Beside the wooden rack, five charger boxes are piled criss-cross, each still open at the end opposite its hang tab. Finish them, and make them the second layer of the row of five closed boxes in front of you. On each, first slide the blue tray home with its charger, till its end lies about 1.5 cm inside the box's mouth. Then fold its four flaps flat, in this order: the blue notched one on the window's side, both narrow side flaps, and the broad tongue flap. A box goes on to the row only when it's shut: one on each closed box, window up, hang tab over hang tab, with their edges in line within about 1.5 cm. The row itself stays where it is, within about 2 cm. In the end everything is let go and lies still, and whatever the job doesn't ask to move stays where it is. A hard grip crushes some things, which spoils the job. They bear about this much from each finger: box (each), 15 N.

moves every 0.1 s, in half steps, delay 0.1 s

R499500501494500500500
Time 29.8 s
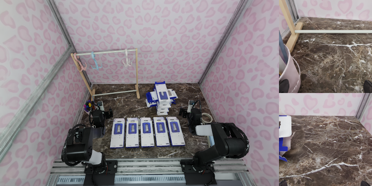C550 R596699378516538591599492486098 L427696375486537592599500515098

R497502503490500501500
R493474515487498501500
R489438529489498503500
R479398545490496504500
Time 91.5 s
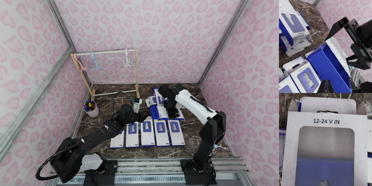C550 R551679353512599504519502402089 L515666347586530542550431448000

hold
hold
hold
hold
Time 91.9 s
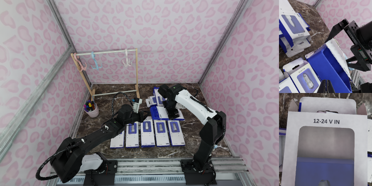C550 R551679352512599504519501402089 L515666347586529543550431447000

R499500499 L501502499465490483500
R496500498500498500500 L501502499430480467500
R494502497 L500504497399470452500
R492500497500496500500 L500506497380464443500
R489500494500494500500 L502512493412476462500
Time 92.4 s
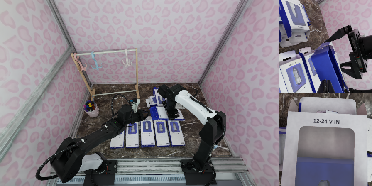C550 R551679352512599504520501402089 L515666347586529543544416469000

R486500494500494500500 L503518489448488483500
R482500490500492500500 L506520483473500498500
R478500488500490500500 L508524479482504504500
R475500485500488500500 L508528476484504507500
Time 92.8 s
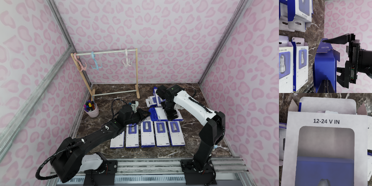C550 R548679350512599504523501403089 L516667346586529541531405503000

R472500485500488500500 L509528475486506508500
R471500484500488500500 L509528475486506508500
R472500485500488500500 L506526475486506508500
R472500485501488501500 L506526478486504508500
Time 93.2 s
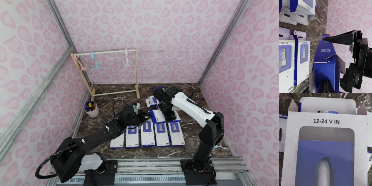C550 R544679347512599504529501404089 L518669342587533538533406506000

R473500487501488501500 L505524479487504507500
R478500491501490501500 L503520483489504505500
R482500492501492501500 L503516486491502505500
R486500497501494501500 L502512490493502504500
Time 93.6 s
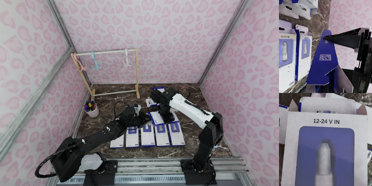C550 R541679344512599505534500406089 L519670340587535535534406509000

R489502500 L503510492494502503500
R493500501 L500508494494502503500
R494500503 L500508494494502503500
R494500503 L499508496
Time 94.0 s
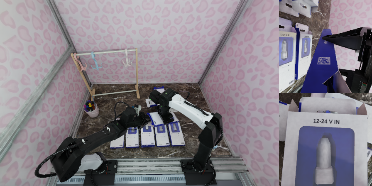C550 R539679343512599505536500407089 L520670339587535534534406510000

R494500503 L499510496
R494502503 L499508496
R496500504 L499508496
R496500504 L499508496
R496500504 L500506497
R497500503 L500504497
hold
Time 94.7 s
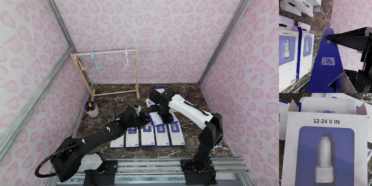C550 R539679343511599505536501407089 L519672338587537533535407512000

hold
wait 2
R510500510500504500500 L500490508506498497500
R519500517500508500500 L500480514509498495500
R536500529500516500500 L494470528514494492500
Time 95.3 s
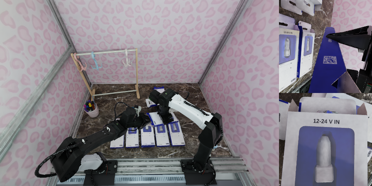C550 R539679343511599506536501407089 L519672338587537532535407512000

R550500538500522500500 L489460541519490488500
R550500535500520500500 L482452550520486486500
R540500528500516500500 L480450552520486484500
R521500513499508499500 L487440545519486479500
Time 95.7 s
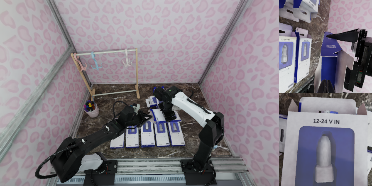C550 R545679348511599505527502404089 L517669343587533538532406510000

R507500504499502499500 L495430538516488474500
R493500496499496499500 L505430523515492472500
R486500491499494499500 L508430514512496472500
R479500484499490499500 L511450503509498480500
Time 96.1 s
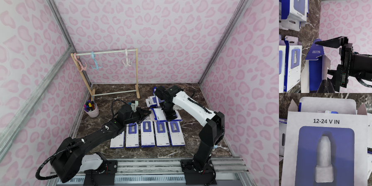C550 R546679349511599505526502403089 L517663347587523543522403507000

R474500481499488499500 L513468496505502487500
R479500484499490499500 L510488493504502496500
R486500488499492499500 L507500493501502501500
R497500497499498499500 L500512497501500507500
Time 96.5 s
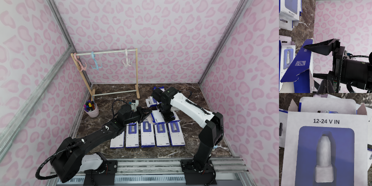C550 R542679346511599505532502405089 L518660346589519542518402506000

R506500503 L494522503501500513500
R510500507499504499500 L489532505501498518500
R514500509 L486538505501498521500
R508500506 L486540502499500520500
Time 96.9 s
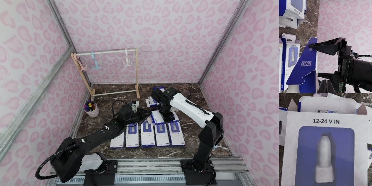C550 R541679346511599505532502405089 L518663345588524541523403508000

R507500504 L484538501499500520500
R499500499499500499500 L490530498498500516500
R494500494499496499500 L494526494497502514500
R489500491499494499500 L500520492497502508500
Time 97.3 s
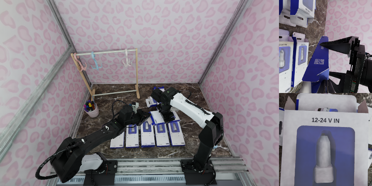C550 R542679346511599505532502405089 L516668344586532539530405510000

R485500487499492499500 L505512490500502506500
R489500491 L506502494
R493500496 L506498497
R506500506499504501500 L501490507507500499500
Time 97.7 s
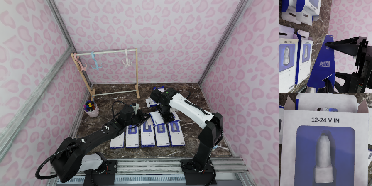C550 R541679345512599506534501406089 L516670343586535538533406512000

R518500519500510503500 L497484514511498497500
R529500525500514503500 L494480520513496496500
R537500531500518503500 L494478522516496496500
R530500523500514500500 L494478522513496496500
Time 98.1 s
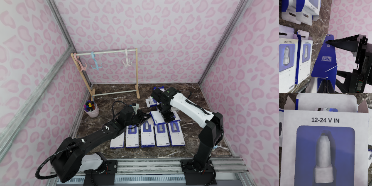C550 R543679347512599505531501405089 L516670343586534538533406511000

R521500513500508500500 L495480518513496496500
R510500507 L498482513511498497500
R507500504 L500482511511498497500
R507500504 L500484511511498497500
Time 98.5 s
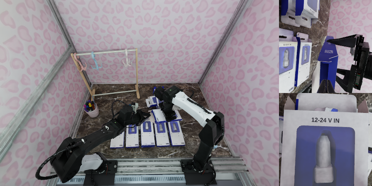C550 R545679348511599505527502404089 L516669344586533540532406510000

R508500503 L500484511511498497500
R508500503 L500486511509498497500
R506500503 L500490508506498497500
R504500502 L498494507
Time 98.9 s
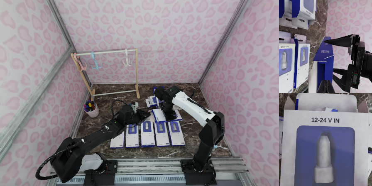C550 R546679349511599505526502404089 L516668345586531541531405507000

L500498503
hold
hold
hold
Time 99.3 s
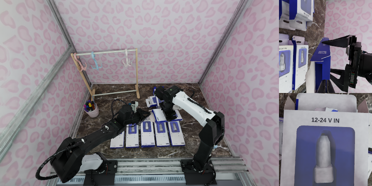C550 R546679349511599505526502403089 L516667346586530541530405506000

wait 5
R497500497 L488510508500496506500
R493500496499496499500 L480514516500494508500
R488500490499494499500 L465512533501488507500
R481500485500492500500 L455510543500484506500
R471500478499488499500 L461512534497486506500
R463500472499484499500 L471514522494490506500
